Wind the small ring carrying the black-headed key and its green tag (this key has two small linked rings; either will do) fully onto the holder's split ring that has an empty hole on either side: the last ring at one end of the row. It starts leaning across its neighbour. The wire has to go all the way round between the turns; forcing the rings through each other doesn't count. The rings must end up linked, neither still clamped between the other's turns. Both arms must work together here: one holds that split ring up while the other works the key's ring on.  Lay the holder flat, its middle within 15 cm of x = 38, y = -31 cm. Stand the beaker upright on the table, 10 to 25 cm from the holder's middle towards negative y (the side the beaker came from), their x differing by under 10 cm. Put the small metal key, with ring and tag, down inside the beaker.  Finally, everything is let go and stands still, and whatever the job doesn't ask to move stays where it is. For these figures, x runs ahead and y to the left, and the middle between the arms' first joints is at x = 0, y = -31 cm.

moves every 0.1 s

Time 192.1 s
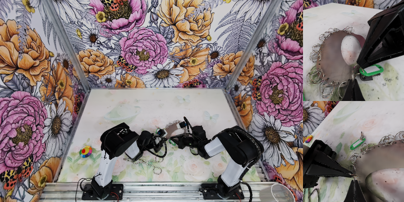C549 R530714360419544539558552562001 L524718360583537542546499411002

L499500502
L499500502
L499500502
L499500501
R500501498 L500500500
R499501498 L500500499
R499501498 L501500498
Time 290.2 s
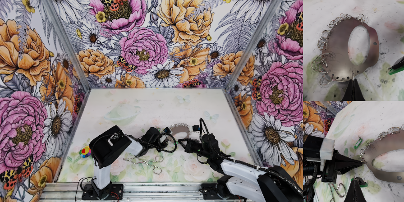C549 R540700349428542555565567535001 L525718359570558541551499414002

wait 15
L500500500500500501514
L500500500500500501507
hold
L499502499
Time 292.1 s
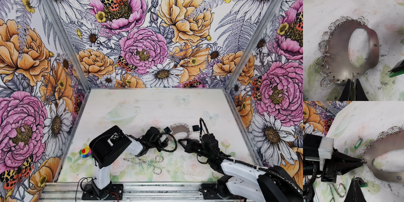C549 R540700349428542555565567535001 L526717359570557542551500414009

L498503498
L498503498
L498503498
L498503498
L498503498
L498502498496500506500
L497501498493500510500
L497498498491500515500
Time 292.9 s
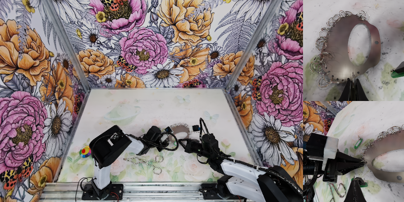C549 R540700349428542555565567535001 L526718359567563539551499414009

L496495497490500518500
L494495495488500520500
L491497493487500521500
L487501491486500522500
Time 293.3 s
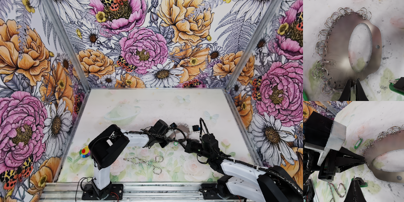C549 R540700349428542555565567535001 L528715361556576533551500414009

L486505490486500522500
L485509489487500520500
L485514488488499518500
L484517487491499514500
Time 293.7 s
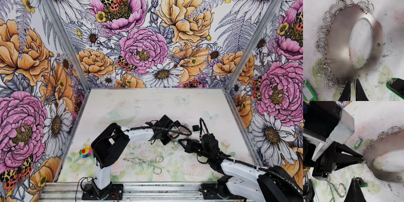C549 R540700349428542555565567535001 L528713361544586527551500414009

L486514489493499509500
L490509492496499506500
L493506496497500503500
L495505497498499503500
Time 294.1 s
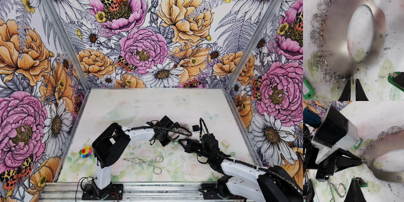C549 R540700349428542555565567535001 L526715359540588524551500414009

L496504497
L496504497
L497504498
L497503498
L497503498
L497503498
L497503498
L498503498
L498503498
L497503498
L497503498
L498503498
L497503498
L498503498
L497503498
L497503498
L497503498
L497503498
L497503498
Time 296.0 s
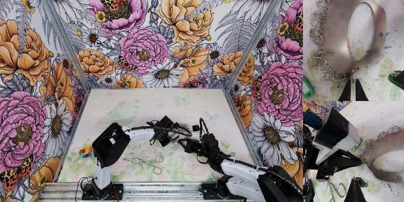C549 R540700349428542555565567535001 L525716359539589524551501414009

L498503498
L498502499
hold
hold
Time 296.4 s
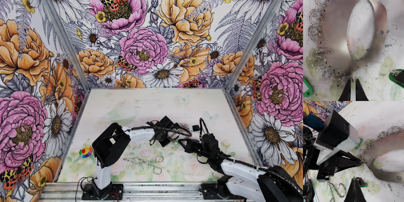C549 R540700349428542555565567535001 L525716358538590523551501414009

hold
L500501500499500500495
L500501500499500500495
hold
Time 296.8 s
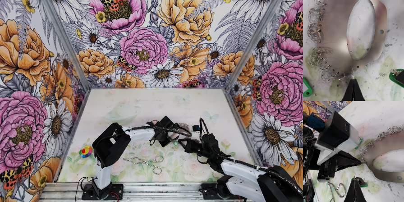C549 R540700349428542555565567535001 L525716358538590523551500414002

hold
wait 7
R501496501501499498499 L501492501504500494500
R503492502502499495499 L502485502507500489500
R504489503503499493499 L503478502510500484500
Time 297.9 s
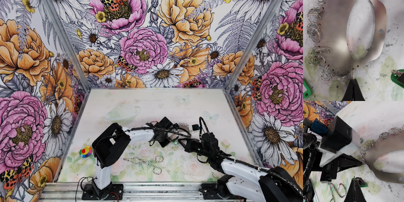C549 R539698350428542555566566536001 L525717358540588525551501414002

R506488503504499491499 L505469503511500480500
R507493501502499490499 L509463507513500477500
R508497501501499488499 L512459511514500475500
R509497501501499488499 L514458513515500474500
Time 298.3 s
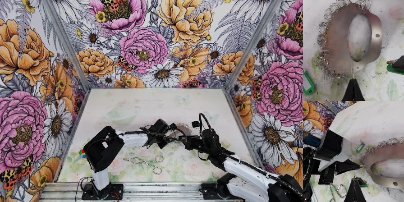C549 R540693351430545555570559540001 L525712358553579532551501414002

R510496501502499488499 L515457513515500474500
R510495501502499488499 L516456514515500474500
R510495502502500489499 L516455515515500474500
R511495504502500488499 L517454515516501473500
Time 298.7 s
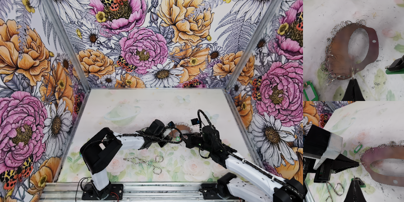C549 R541690352433550555574551543001 L528707361565565539551500414002

R511495505503500488499 L517453515516501473500
R511494507504500487499 L517454515516501473500
R512494508504501487499 L517455515516500473500
R512495510504501486499 L516461516516500474500
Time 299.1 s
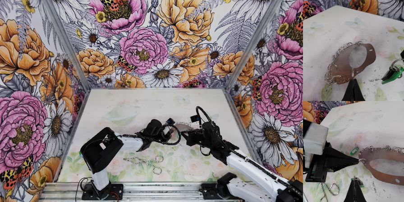C549 R542686355438554557579541546001 L533698365577544546551500414002

R512497512504501486499 L515467515515501475500
R512499514504501485499 L515468515515501475500
R513499514505501485499 L515466515515501475500
R513497515505501485499 L515463515516500474500
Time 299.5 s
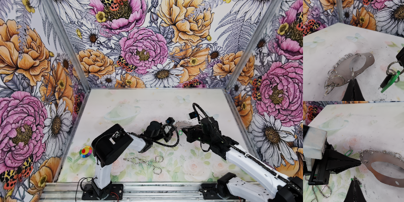C549 R544683359445558560583528549001 L538697369583526549551498414002

R513496515506501485499 L516459515516500474500
R512496516505501485499 L512459512514501478500
R511497515505501486499 L506460507512501483500
R509499514504501488499 L501465502509501488500
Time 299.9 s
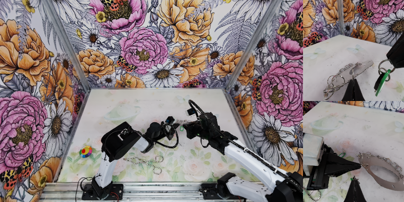C549 R545681364452561563585515550001 L541693372585510551552498414002

R508500512503501490499 L500471501507501491500
R507501509502501493499 L499476501506501493500
R505501508501501494499 L499478501505501493500
R503501508501501496499 L499479501505501494500
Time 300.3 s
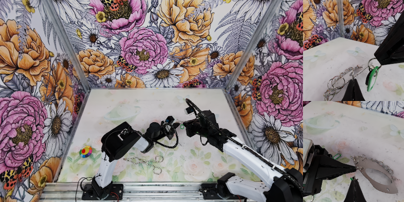C549 R546680366456563564586508551001 L541692372586508551551498414002

R503500508501501496499 L499479501505500494500
R501501508 L499479501505500494500
R500500509 L499479501505500494500
R500500508 L499480501505500494500
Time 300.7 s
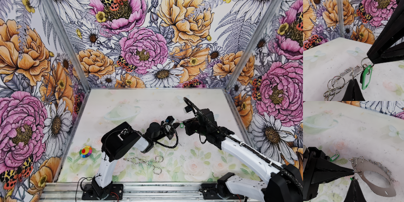C549 R546681368458564564586506551001 L541692372586508551551498414002

R501499506 L499480501505500494500
R501498504 L499479501505500494500
R501498503 L499480501505500494500
R501498503 L499479501505500494500
R502498503 L499479501505500494500
R502498503 L499480501505500494500
R502498503 L499480501505500494500
R501498503 L499480501505500494500
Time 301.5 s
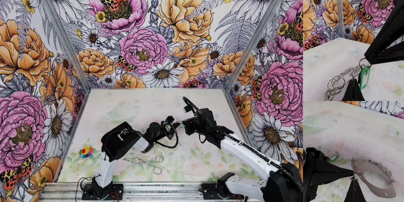C549 R546681369458564564586506551001 L541692372586508551551498414002

R501498503 L499480501505500494500
R501498503 L499480501505500494500
R502498503 L499482501504500495500
R502498503 L499485501503500496500
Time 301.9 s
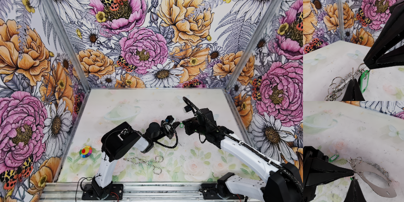C549 R546681369458564564586506551001 L542689372586504551551499414002

R501498503 L499489501502500497500
R501498503 L498491501
R501498503 L499492500
R501498503 L499493501
